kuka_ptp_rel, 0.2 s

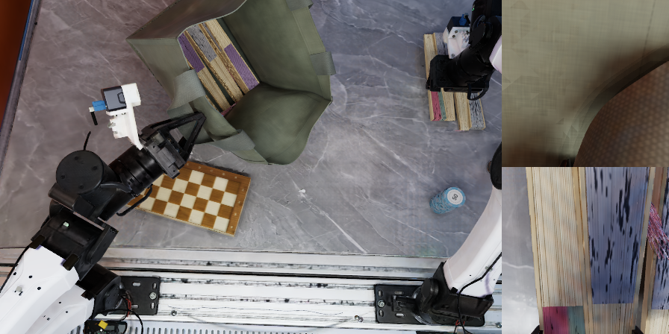R joints -8 124 96 -50 -2 -9, 454 -370 33, 21 -1 -98, 0 -100 1, 50. L joints -26 44 22 19 18 -50, 256 120 252, 72 -70 -2, -43 -47 77, 18. Camera -2 22 817, 31 2 -95, 3 -100 -1

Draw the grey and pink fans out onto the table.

R: PTP_REL {A1 -0.07, A2 -0.05, A3 -0.15, A4 0.15, A5 -0.24, A6 -0.04}
R: GRIP(7.0)
L: GRIP(0.0)
